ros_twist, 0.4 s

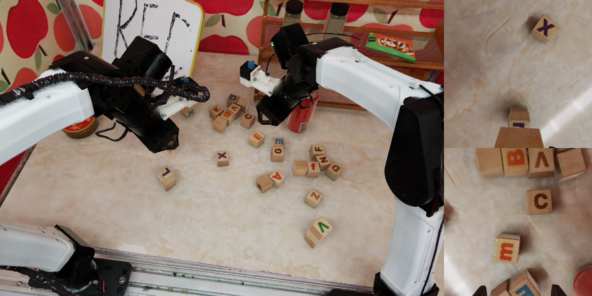R 393 -54 119, 23 31 -92, 85 -53 4, 45. L 254 155 170, 28 -23 -93, -66 -75 -1, 29. Camera -118 -8 695, 57 7 -82, 12 -99 0

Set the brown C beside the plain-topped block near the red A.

right_twist: {linear: {x: 0.083, y: 0.048, z: -0.036}, angular: {x: -0.01, y: 0.01, z: 0.07}}
right_gripper: {position: 0.045}
left_twist: {linear: {x: -0.044, y: 0.045, z: -0.017}, angular: {x: -0.03, y: -0.04, z: -0.04}}
left_gripper: {position: 0.018}
